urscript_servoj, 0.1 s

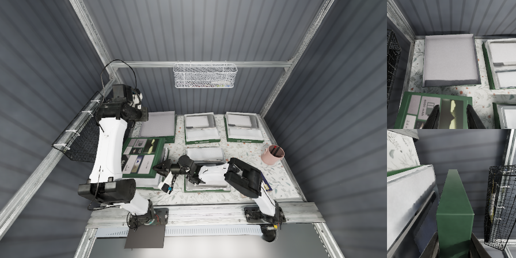R joints 65 128 75 49 -23 -87, 201 271 150, 4 100 -8, 11 8 99, 30. L joints 4 95 116 -68 2 2, 416 331 349, 67 2 -74, 2 -100 0, 29. Camera -46 68 798, 63 0 -78, -1 -100 -1
servoj([1.1261, 2.2378, 1.3081, 0.8497, -0.3972, -1.5127]) # right
rq_move(170) # right
servoj([0.0738, 1.6626, 2.0300, -1.1932, 0.0349, 0.0385]) # left
rq_move(174) # left

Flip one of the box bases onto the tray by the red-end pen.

servoj([1.1344, 2.2506, 1.3222, 0.8302, -0.4036, -1.5219]) # right
rq_move(255) # right
rq_move(172) # left
